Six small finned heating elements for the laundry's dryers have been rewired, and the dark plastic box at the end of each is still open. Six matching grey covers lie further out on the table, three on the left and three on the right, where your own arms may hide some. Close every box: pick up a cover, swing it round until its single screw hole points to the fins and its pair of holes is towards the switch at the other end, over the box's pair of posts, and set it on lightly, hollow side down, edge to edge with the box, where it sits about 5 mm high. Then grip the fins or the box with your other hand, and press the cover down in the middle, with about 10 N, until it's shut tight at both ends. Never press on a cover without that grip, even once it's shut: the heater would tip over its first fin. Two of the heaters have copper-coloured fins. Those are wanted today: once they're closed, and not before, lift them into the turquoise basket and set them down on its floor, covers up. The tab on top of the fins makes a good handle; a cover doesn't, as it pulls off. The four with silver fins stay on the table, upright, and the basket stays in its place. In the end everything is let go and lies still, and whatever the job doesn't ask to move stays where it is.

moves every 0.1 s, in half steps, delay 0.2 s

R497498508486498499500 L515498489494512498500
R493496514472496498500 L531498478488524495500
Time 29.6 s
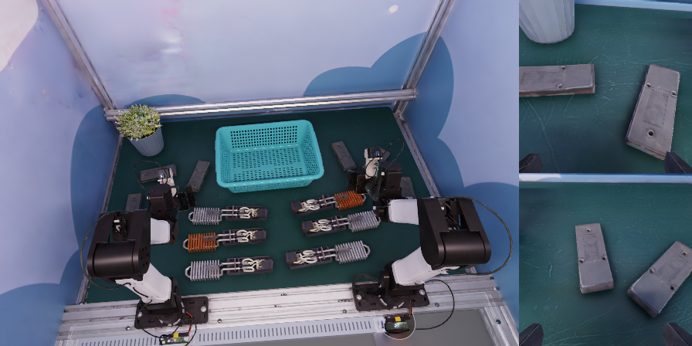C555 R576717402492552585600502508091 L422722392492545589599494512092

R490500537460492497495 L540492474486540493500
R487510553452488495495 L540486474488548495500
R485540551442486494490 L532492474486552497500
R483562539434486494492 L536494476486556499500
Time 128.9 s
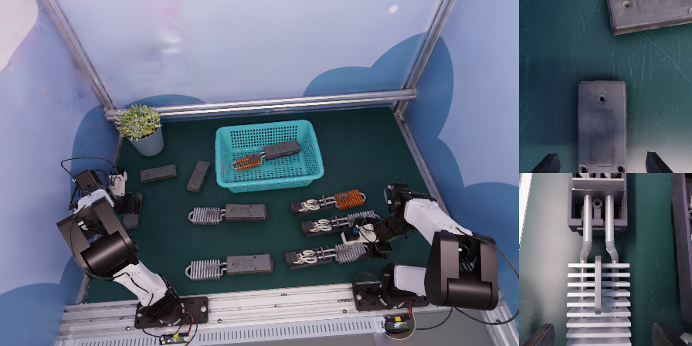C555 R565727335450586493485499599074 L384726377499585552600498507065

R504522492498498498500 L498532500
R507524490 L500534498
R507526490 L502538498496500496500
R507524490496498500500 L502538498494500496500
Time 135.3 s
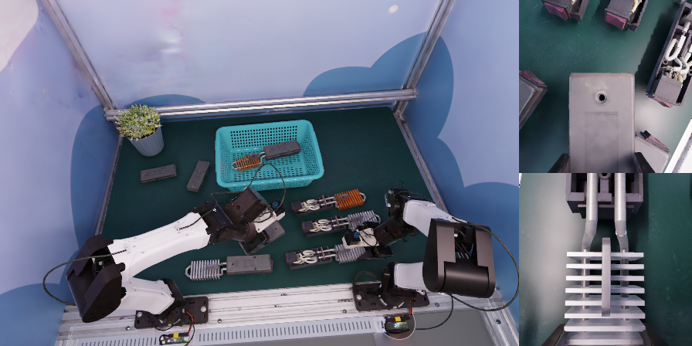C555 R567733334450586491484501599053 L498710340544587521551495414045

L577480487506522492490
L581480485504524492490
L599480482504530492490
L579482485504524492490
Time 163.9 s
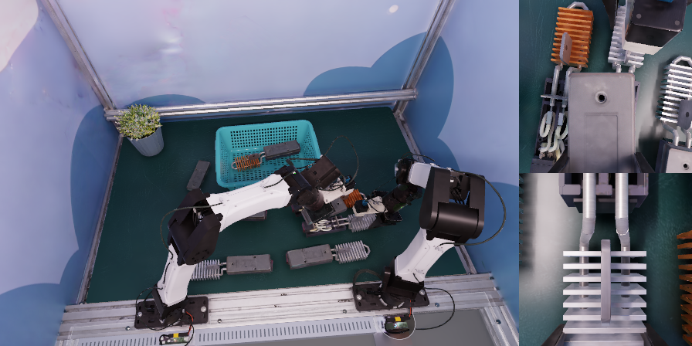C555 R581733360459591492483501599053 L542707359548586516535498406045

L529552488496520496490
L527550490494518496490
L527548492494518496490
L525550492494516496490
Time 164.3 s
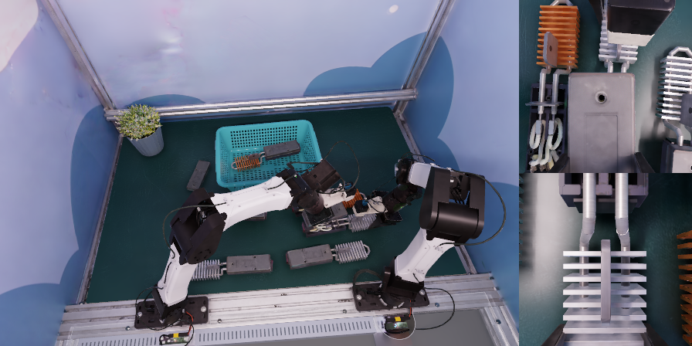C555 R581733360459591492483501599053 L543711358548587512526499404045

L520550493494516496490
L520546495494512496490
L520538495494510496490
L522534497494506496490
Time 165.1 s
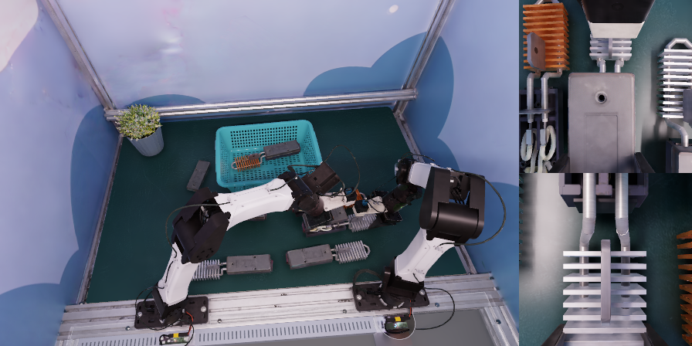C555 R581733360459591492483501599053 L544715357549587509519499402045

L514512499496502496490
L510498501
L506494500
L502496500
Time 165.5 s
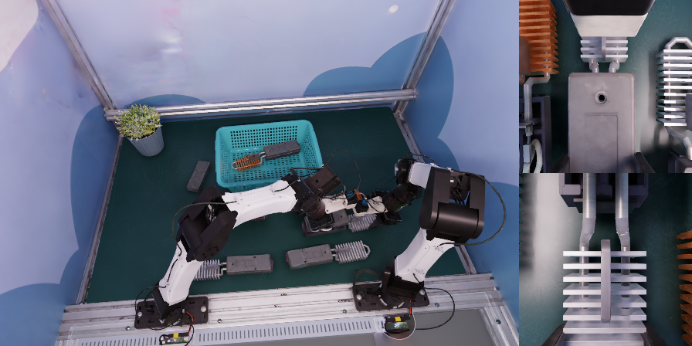C555 R581733360459591492483501599053 L546719357550587506518496402045

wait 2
L498502502502500498490
L498508504
L496514502
L494518500
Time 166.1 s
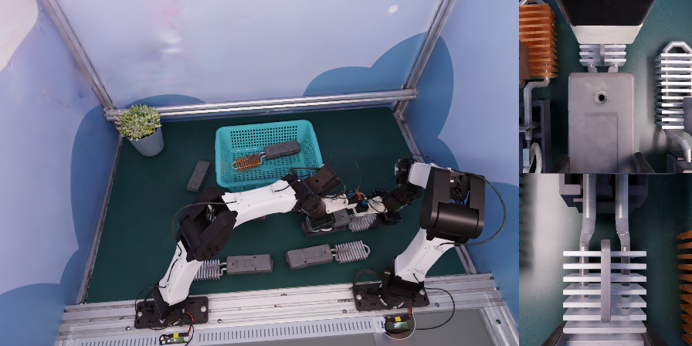C555 R581733360459591492483501599053 L547719357551586506517496402045

L492516497
L494510498
L494508498
L494506498
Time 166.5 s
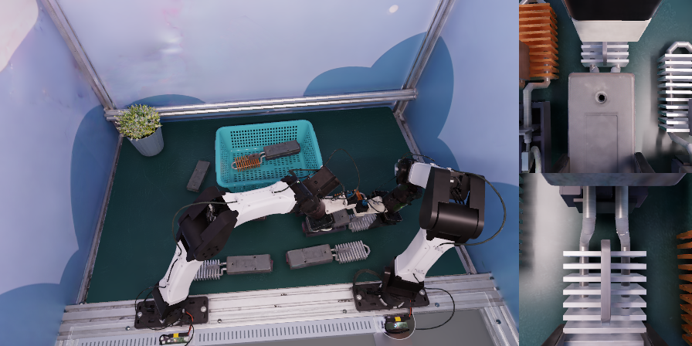C555 R581733360459591492483501599053 L547720357552585506517497402045

L494506498
L494506498
L494506498
L494504498
L496502500
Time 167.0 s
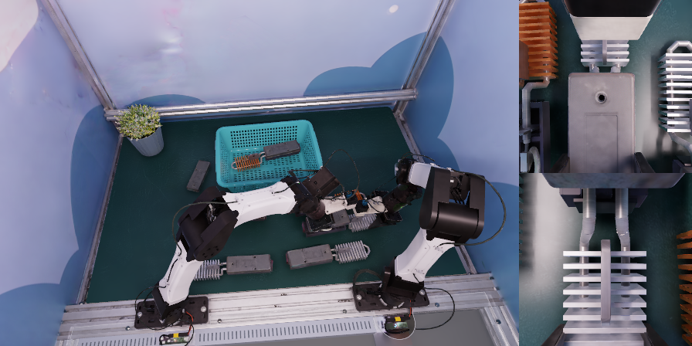C555 R581733360459591492483501599053 L547721357552585506517497402045

hold
L502494500
L502496500
L502496500
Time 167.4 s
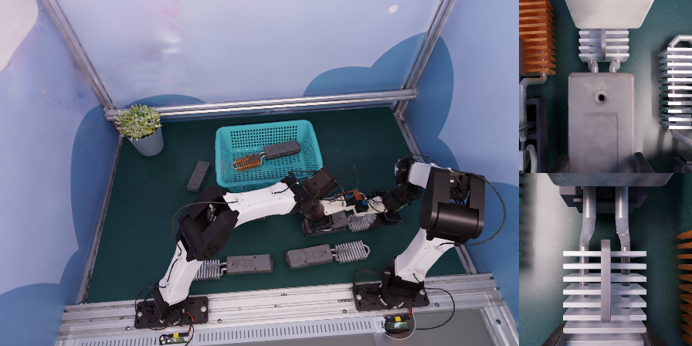C555 R581733360459591492483501599053 L546722357551586506517496402045

L502494500
L502496500
L502496500
L502496500
L502496500
L502496500
L500496500
L500496500
L500496500
L502496500
L500496500
L502496500
L502494496
L506494492
L504494492
L504494494
L502494496
L502494496
L502494496
L502494496
L502494496
L502494496
L502494498
L502494500
L500494502
L500496500
hold
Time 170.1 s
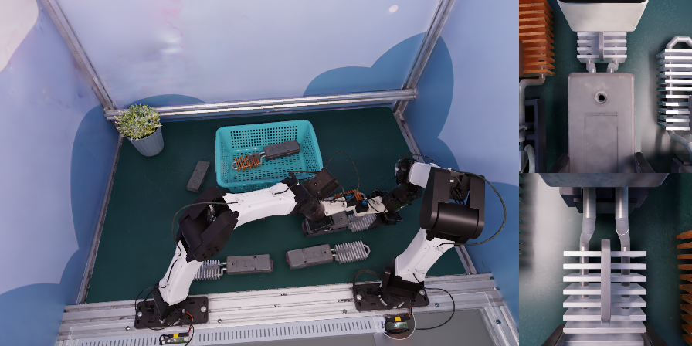C555 R581733360459591492483501599053 L546721356551586506517497402045

hold
hold
hold
L500506500
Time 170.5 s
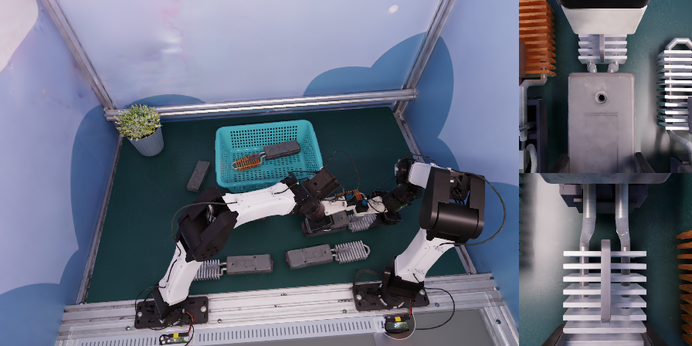C555 R581733360459591492483501599053 L546721357551586506517497402045

L498512500498502502490
L498514500
L498520500498502504490
L498526498498502506490
L498526498
L498526500
L498526498
L498526498
L498526500
L498526500
L498524498
L498524498
L498518498
L498508500
hold
L500504500
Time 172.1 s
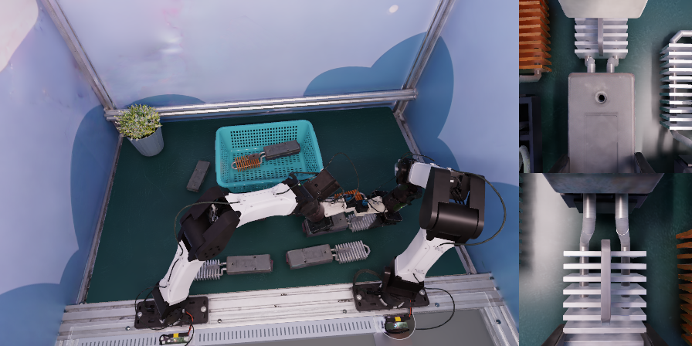C555 R581733361460591492483501599053 L546723356549587505517496402045

L500504500
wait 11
L500508500
L498514502
L490526497498500504490
L482538493496500508490
L482538493496500508490
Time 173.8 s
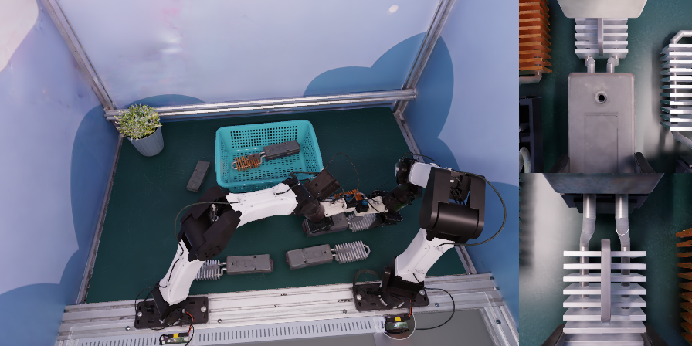C555 R581733361460591493483501599053 L546723357549587505517496402045

L479542489493500512490
L473548484491500515490
L469554484489500517490
L469556484489500517490
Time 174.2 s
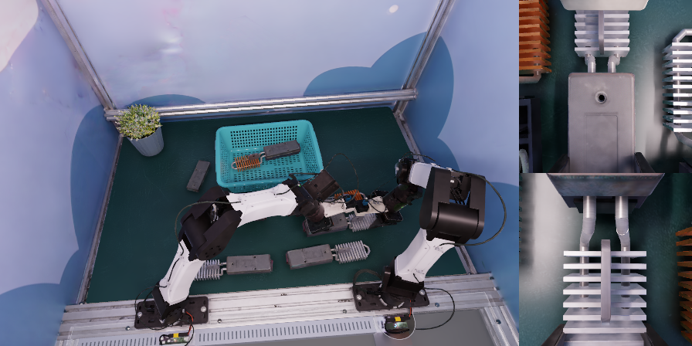C555 R582733361460591493483501599053 L546724357550587505517496402045

L465560482489500519490
L463564480489500521490
L459570479488500523490
L457574477486500525490
L453578475486500525490
L453578475486500525490
L455572475486500525490
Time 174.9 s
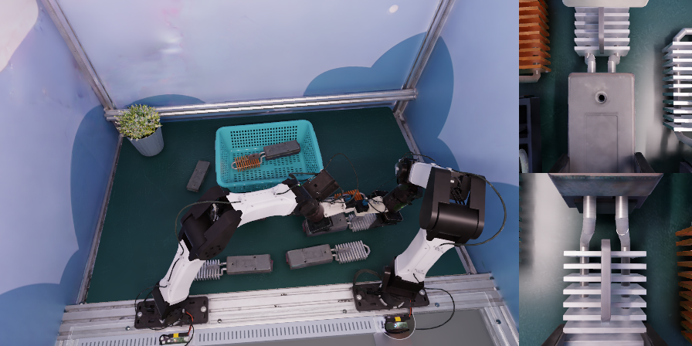C555 R582733361460591493483501599053 L546725357549587505517496402045

L455572475486498525490
L455572475486498525490
L455570475486498525490
L455572475486498525490
L455572475486498525490
L457570475486498525490
L455570475486498525490
L455570475486498525490
L469552482491500517490
L483536489495500510490
L492520494498500506490
L500504500500500500490
L500504500500500500522
L500506498500500500522
L500504498500500502517
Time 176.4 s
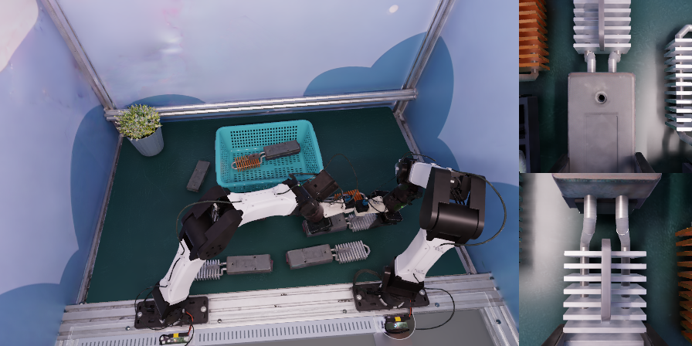C555 R582733361460591493483501599053 L545726357549587505517496401047

R504504496 L496496496
R506504496 L496490496
R506504496 L496488496
R506500494496500498523 L489464491498500504500
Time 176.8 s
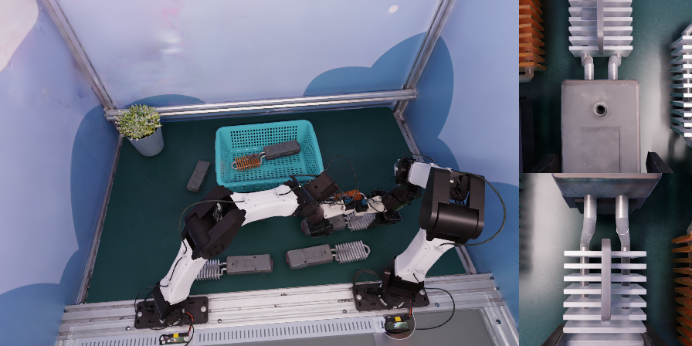C555 R580732361458591493483500598053 L546728357549587504517496401066

R505498490494500498523 L481440487496500506500
R505484488494500496518 L469414488
R511472491495498492500 L463390490
R516464493497498490500 L456380491
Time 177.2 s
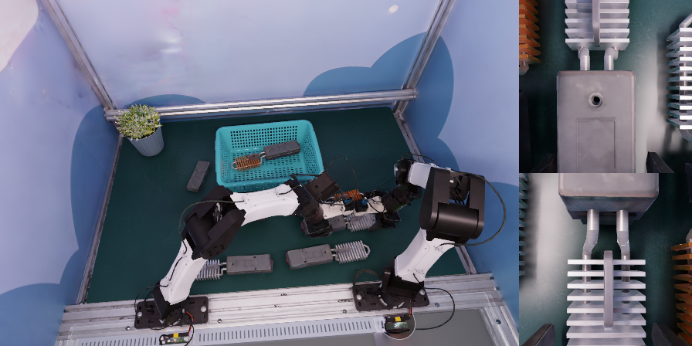C555 R579732360455589492483501599074 L544727356546589502517494402066

R518458499499498490500 L446382493
R516458497497498490500 L434396494
R514458497497498490500 L420408495500500496500
R511454509497496492500 L408424492
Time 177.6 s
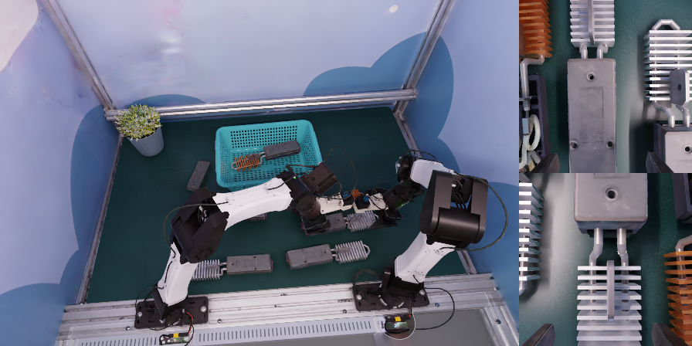C555 R578726359454588491483502599074 L540714354546589503516495401066

R509450519496496494500 L405436486
R506448528496494496500 L403442484
R505470516494494494500 L431456486
R502486526492492496500 L428460491
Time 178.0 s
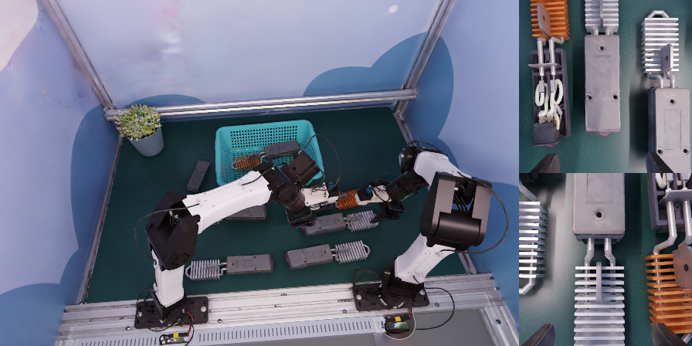C555 R578718362452587492483500599074 L528703354547588504516496401066

R499494540492492496500 L422462497496500500500
R498490566496490496500 L404460500496498502500
R503494550498492494500 L424460497
R501510544500494494500 L426462499500492502500
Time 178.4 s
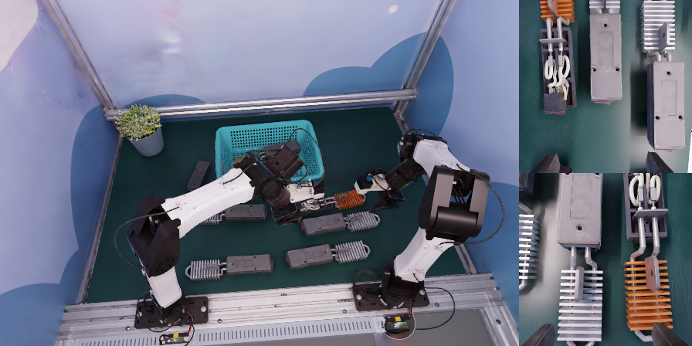C555 R576713369449586490481500598074 L518698354547588503517495402066

R501528542499496492500 L422470503498484506500
R498538558501494492500 L405472514495474510500
R503534550503496490500 L421476511497478508500
R506544534503498488500 L421478515497476508500
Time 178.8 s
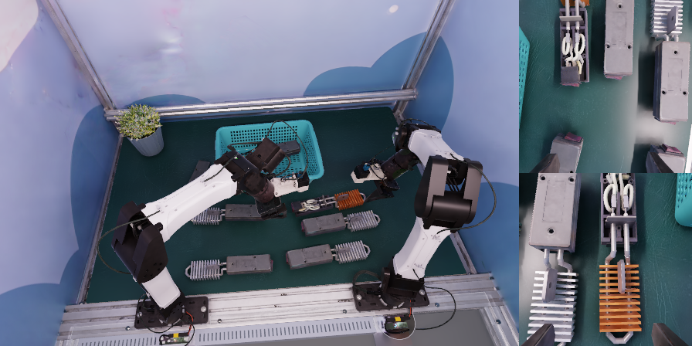C555 R573712376447584489478499597074 L508694356546589506522495403066

R505554514501500486500 L419480521497474508500
R502568506497500486500 L406480532497468508500
R506562502495500488500 L401478540497466508500
R512546507497500488500 L405476540497466508500
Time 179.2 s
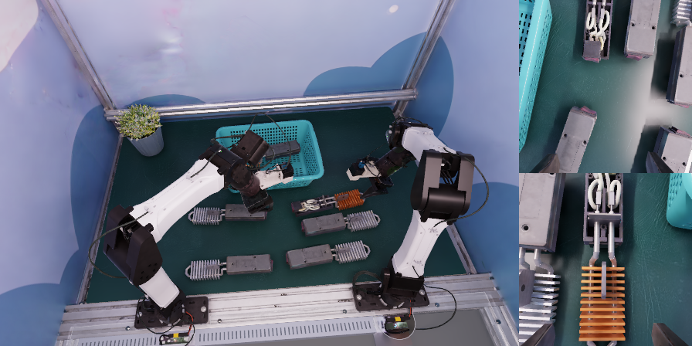C555 R571716380447584489476498597074 L497692361542590510533495406066

R515530511501502486500 L409474542497468508500
R516524507501502486500 L413474545499468508500
R516524505499502486500 L413484547497468508500
R516522503499500486500 L413496547495468510500
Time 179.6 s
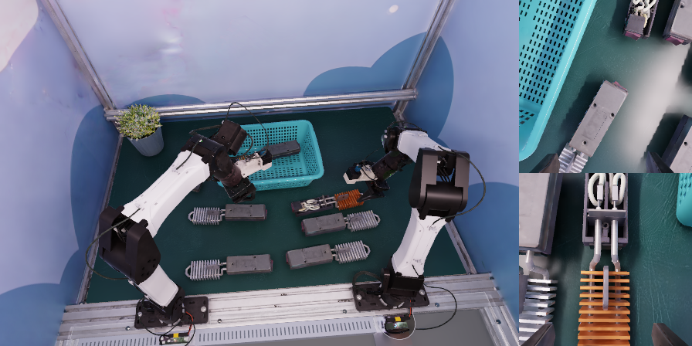C555 R570720380446584487476499597074 L484691369537592515548495413066

R516520503499500488500 L436502532494476508500
R514518501499500490500 L438506532496476508500
R512514499499500492500 L436506536496474508500
R508508499 L423510549496470508500
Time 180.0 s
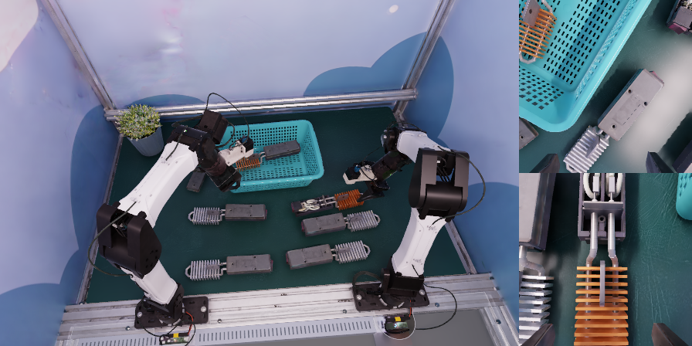C555 R571721381449585488477499597074 L473690377531593519560496420066

R504504498 L437506538496474506500
L440514534496474506500
L440516536496472506500
L429522550496468506500
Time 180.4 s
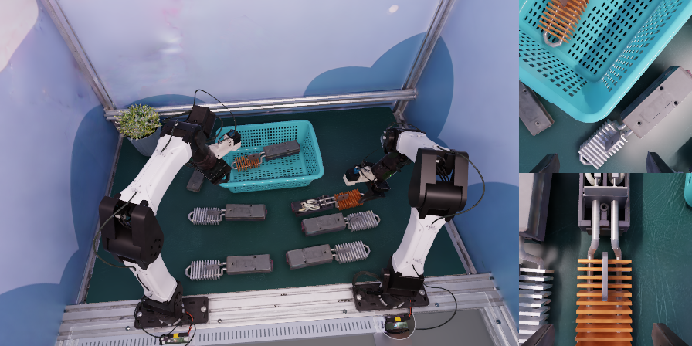C555 R573723381452587488477500597074 L464693383527594521569496427066

L441516540498474506500
L443520540498474506500
L443522542498472506500
L433530552498466506500
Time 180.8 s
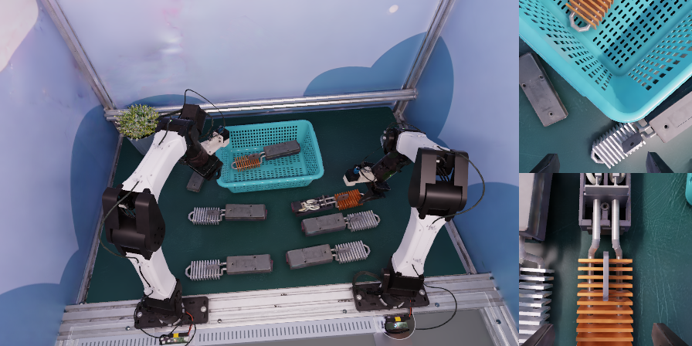C555 R573723381452587488477501597074 L455698389521596520577496437066

L443522540498472504500
L445524539498472504500
L445524543498470504500
L434534554498466506500
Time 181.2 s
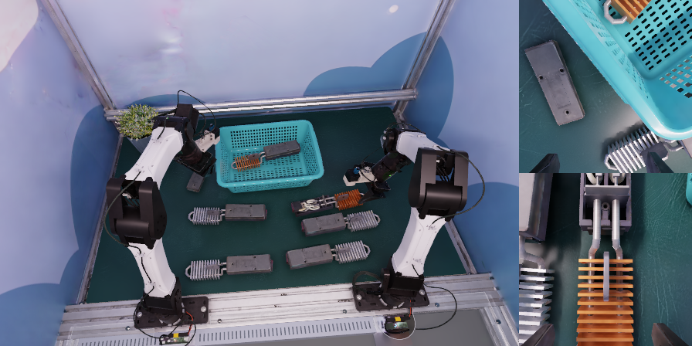C555 R573723381452587488477501597074 L449703395517597519584496446066

L445528539498472504500
L452536537496470504500
L462536538496470504500
L463540546496470504500
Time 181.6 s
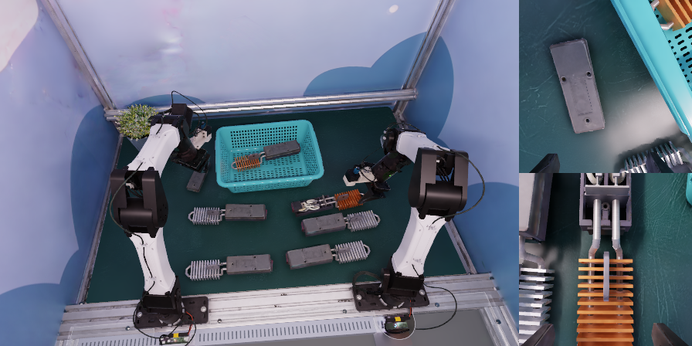C555 R573723381452587488477501597074 L441710402513597519590496457066

L462540538496472502500
L472534524498478502500
L483524517500482502500
L491518515500488502500
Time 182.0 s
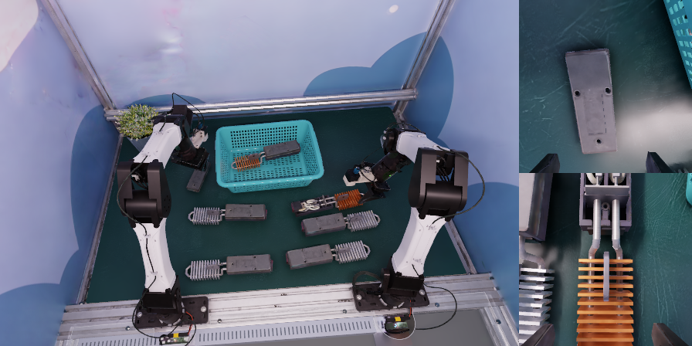C555 R573723381452587488477501597074 L438718407511598517594495467066

L493520512500490502500
L493520510498492502500
L494516508500492502500
L494514508498492502500
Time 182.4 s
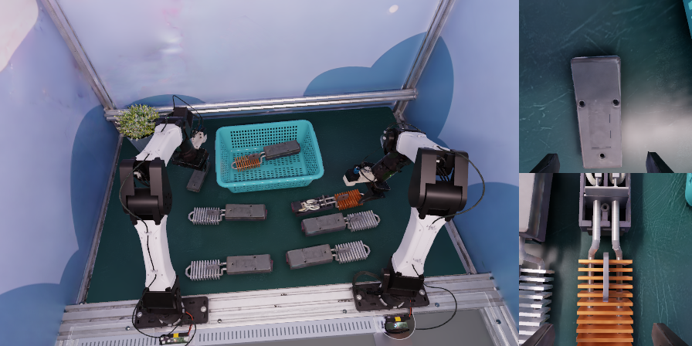C555 R573723381451587488477501597074 L437722409510598517595495471066

L496516506498492502500
L496516504498494502500
L496510504498494502500
L496504502
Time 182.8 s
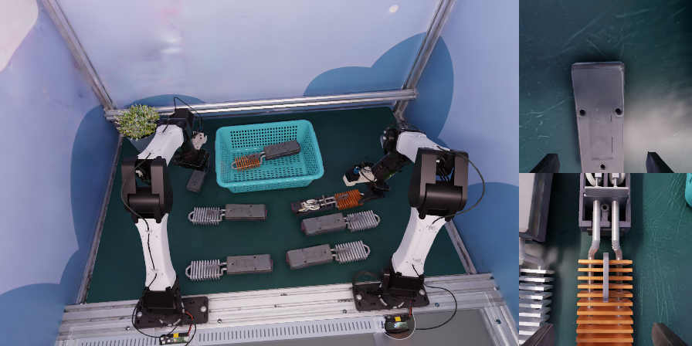C555 R573723381451586488477501597074 L437724411510598517596495472066

L496502500
L496500500
L496498500
L496498500
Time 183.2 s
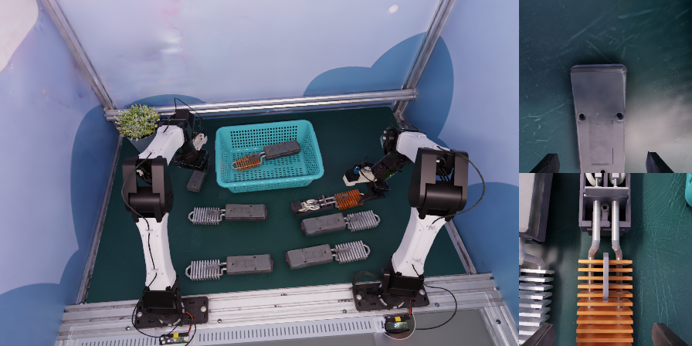C555 R573723381451586488477501597074 L438725411510598517596495473066

L496500498
L498500496
L498502494
L500500494
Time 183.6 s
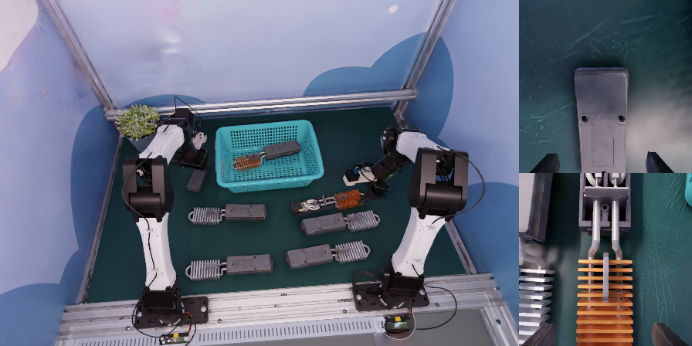C555 R573723381451586488477501597074 L437725412510598518596495474066

L500500498
hold
hold
hold
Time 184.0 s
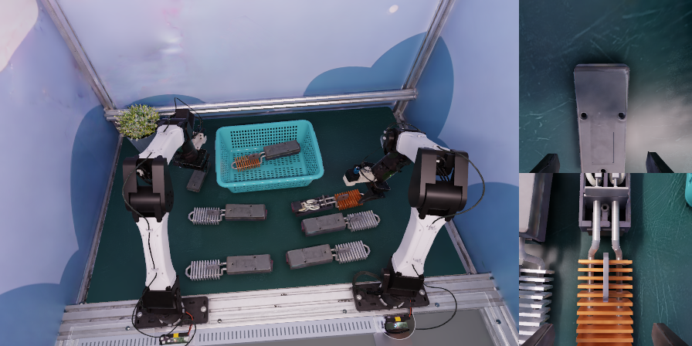C555 R573723381451586488477501597074 L437725411509598517597495475066

L500516502
L500528504502500500500
L500538504
L498542502
L498536502
L500530502
L498526500
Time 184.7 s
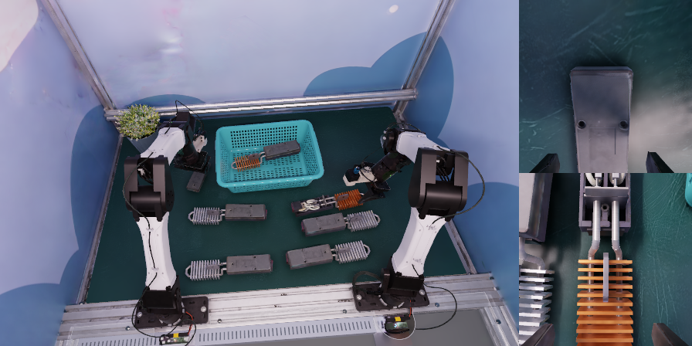C555 R573723381451586488477501597074 L437729411509598517597495475066

L498528498
L498528496
L498528496
L498524496
